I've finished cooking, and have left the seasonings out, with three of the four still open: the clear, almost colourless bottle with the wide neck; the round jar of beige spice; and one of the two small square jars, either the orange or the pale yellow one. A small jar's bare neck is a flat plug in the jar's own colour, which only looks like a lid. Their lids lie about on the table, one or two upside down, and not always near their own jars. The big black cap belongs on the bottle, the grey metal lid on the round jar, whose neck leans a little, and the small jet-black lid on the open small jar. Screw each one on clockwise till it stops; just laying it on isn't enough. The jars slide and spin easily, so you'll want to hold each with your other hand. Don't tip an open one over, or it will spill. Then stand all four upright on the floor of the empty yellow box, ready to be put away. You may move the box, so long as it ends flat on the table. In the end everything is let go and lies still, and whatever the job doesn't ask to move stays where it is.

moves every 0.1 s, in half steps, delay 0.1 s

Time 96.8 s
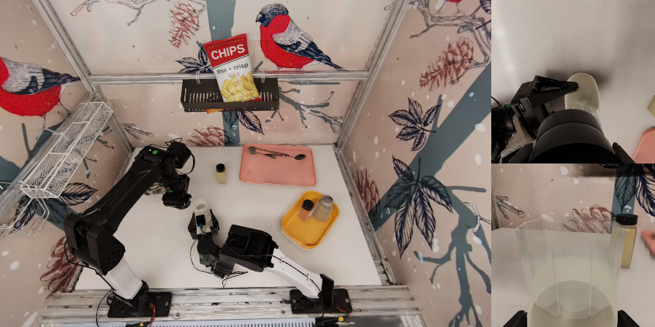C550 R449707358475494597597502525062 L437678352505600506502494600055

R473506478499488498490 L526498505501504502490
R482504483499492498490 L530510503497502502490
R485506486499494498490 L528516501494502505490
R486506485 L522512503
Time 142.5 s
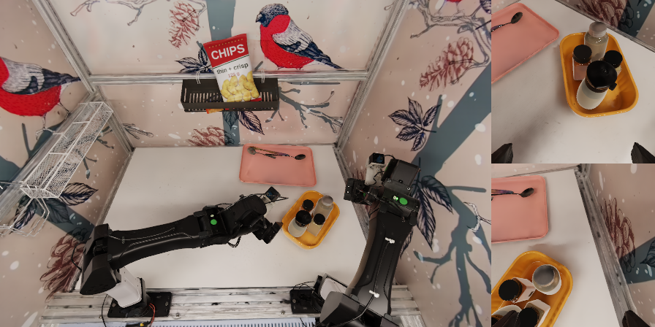C550 R588652350514571569598501480074 L516666336561560552565500424086

L496500498
L499508498
L500508500
L501504502
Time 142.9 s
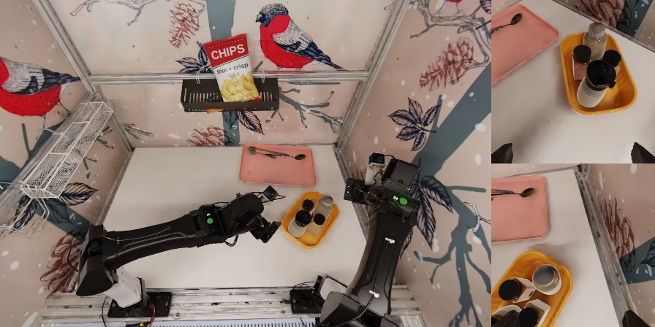C550 R588652350514571569598501480074 L516666335561561551564500423086

hold
hold
hold
hold
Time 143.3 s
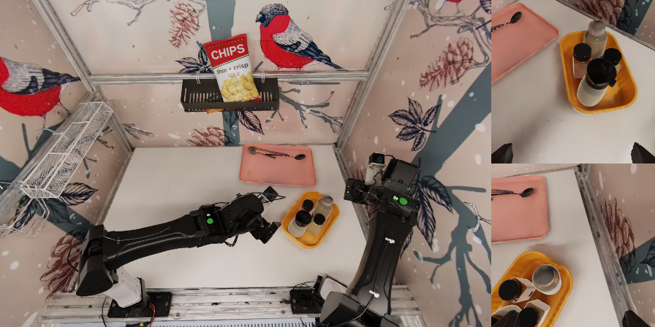C550 R588652350514571569598501480074 L515666335561561551564500423086

hold
hold
hold
hold
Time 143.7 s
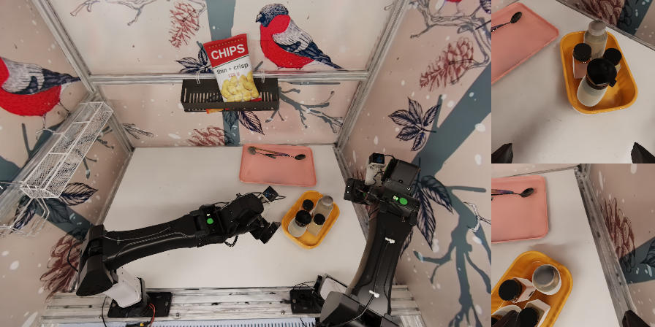C550 R588652350514571569598501480074 L515666335561561551564500423086

hold
hold
hold
hold
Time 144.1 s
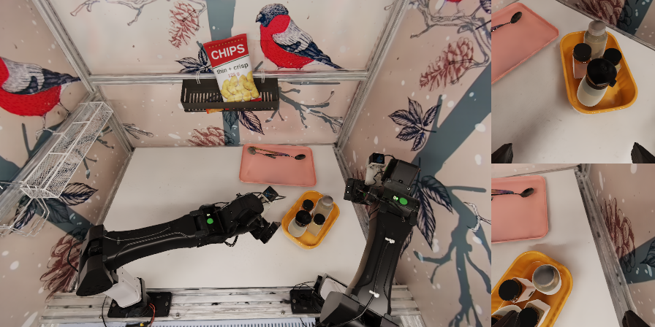C550 R588652350514571569598501480074 L515666335561561551564500423086

done
